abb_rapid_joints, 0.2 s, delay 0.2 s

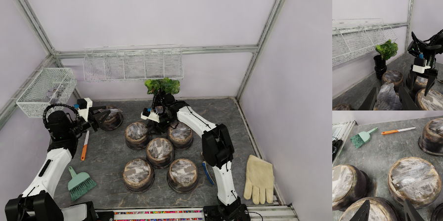R joints 28 121 105 -48 -51 -46, 367 40 166, -11 82 -57, 99 3 -16, 50. L joints 8 71 52 15 56 6, 373 215 328, 66 -75 -4, -75 -66 -4, 32. Camera -135 -46 893, 66 -1 -76, -5 -100 -2
T_ROB_R: MoveAbsJ [27.9,120.6,104.7,-48.1,-50.7,-46.5], vmax, fine, tool0;
T_ROB_R: g_MoveTo 49.9;
T_ROB_L: MoveAbsJ [7.8,70.7,51.9,15.5,55.9,5.8], vmax, fine, tool0;
T_ROB_L: g_MoveTo 31.8;

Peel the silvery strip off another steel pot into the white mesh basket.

T_ROB_R: MoveAbsJ [30.4,117.1,100.2,-39.2,-40.3,-34.0], vmax, fine, tool0;
T_ROB_R: g_MoveTo 50.1;
T_ROB_L: MoveAbsJ [13.8,69.5,60.5,3.5,53.2,5.0], vmax, fine, tool0;
T_ROB_L: g_MoveTo 0.0;
